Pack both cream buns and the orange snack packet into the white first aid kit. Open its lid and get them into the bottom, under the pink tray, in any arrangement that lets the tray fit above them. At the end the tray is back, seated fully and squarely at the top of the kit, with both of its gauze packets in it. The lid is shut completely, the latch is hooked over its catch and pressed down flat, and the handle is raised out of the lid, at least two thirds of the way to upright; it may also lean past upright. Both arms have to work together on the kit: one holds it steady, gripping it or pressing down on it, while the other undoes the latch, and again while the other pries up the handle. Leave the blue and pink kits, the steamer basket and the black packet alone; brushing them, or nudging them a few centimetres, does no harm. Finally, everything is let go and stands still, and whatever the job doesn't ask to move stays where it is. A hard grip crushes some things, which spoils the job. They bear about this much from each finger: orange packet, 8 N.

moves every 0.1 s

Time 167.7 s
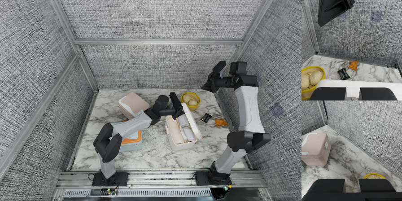C550 R578636389436551558567501574000 L557662362595520524525499403000

R495503500 L541483513
R496503500 L542486513
R499503500 L543490513
R500503500 L544494513
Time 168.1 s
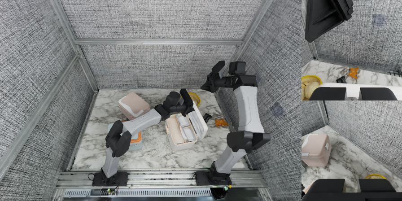C550 R577636389436551557567502574000 L571658365595520524525500403000

R500503499 L541498512
R500502500 L537501511
L534504511
L533506511
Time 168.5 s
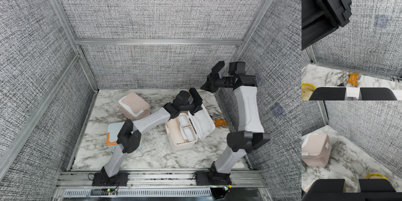C550 R577636389436551557567502574000 L583659368595520524525500403000

L522504508
L511502506
L489499501
L473496499
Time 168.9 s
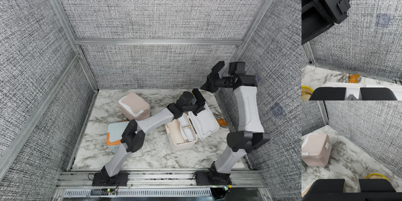C550 R577636389436551557567502574000 L586663368595520525525500403000

L460498495
L454487492500499499500
L452476490501500498500
L454475487502501498500
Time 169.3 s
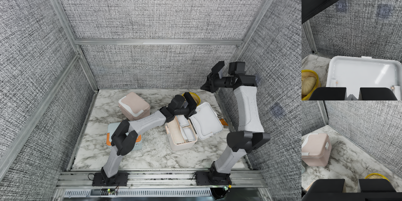C550 R577636389436551557567503574000 L572666364593525526527498404000

L457481482502502499500
L459489479502503501500
L460494479501503502500
L460494479502503502500
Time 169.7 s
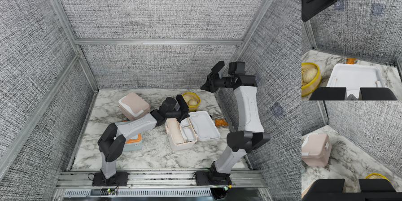C550 R577636389436551557567503574000 L560665357593527524526497403000

L458494479502503503500
L459494479502503503500
L459494479502503502500
L459496479502503502500
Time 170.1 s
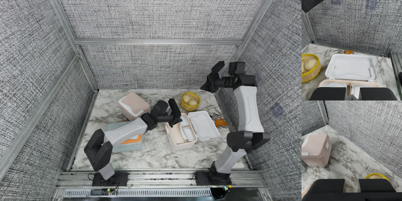C550 R577636389436551557567503574000 L547666349592532522524498403000

L460498479501503503500
L460499479501503503500
L461499479502503503500
L461499479502503503500
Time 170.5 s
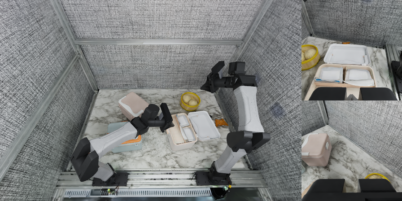C550 R577636389436551557567503574000 L534668342591537520523497403000

L461499478502503503500
L461499478502503502500
L464499480502503502500
L475499487502503501500
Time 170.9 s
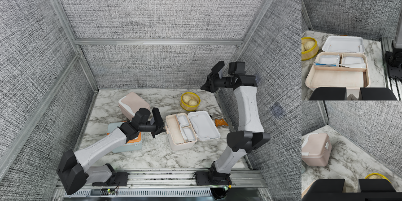C550 R577636389436551557567503574000 L523668335589541519521498402000

L479499489502503501500
L480502489
L480502489501502501500
L483499491
